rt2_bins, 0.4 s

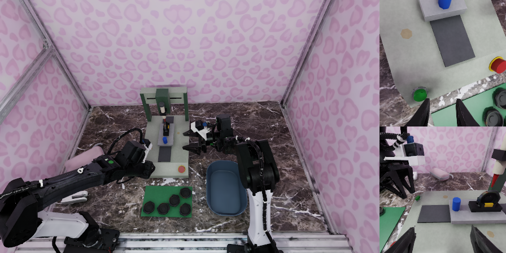R 395 -11 136, -9 99 -13, 100 9 -2, 68. L 271 131 96, 48 -26 -84, -23 -96 17, 35. Camera -123 -116 898, 62 10 -78, 12 -99 -3

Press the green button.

0 128 128 128 128 128 128 72 125 129 117 133 132 144 158
